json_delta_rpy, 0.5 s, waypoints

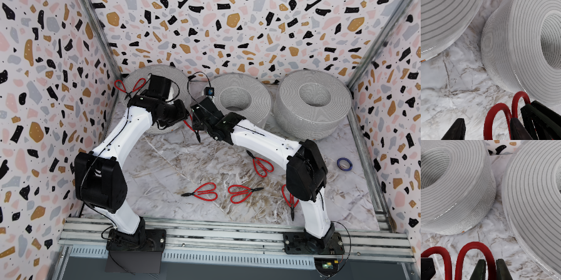R 413 90 189, 71 27 -65, 16 -96 -24, 9. L 406 162 201, 48 -36 -80, 12 -88 47, 41. Camera -147 48 931, 52 1 -85, 2 -100 0

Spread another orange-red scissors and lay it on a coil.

{"right": {"position": {"x": -0.2, "y": -0.5, "z": -1.3}, "rotation": {"roll": -0.1, "pitch": 0.1, "yaw": 0.0}, "grip": 0.00}, "left": {"position": {"x": -0.1, "y": 0.0, "z": -0.2}, "rotation": {"roll": 0.0, "pitch": 0.0, "yaw": -0.1}, "grip": 0.00}}
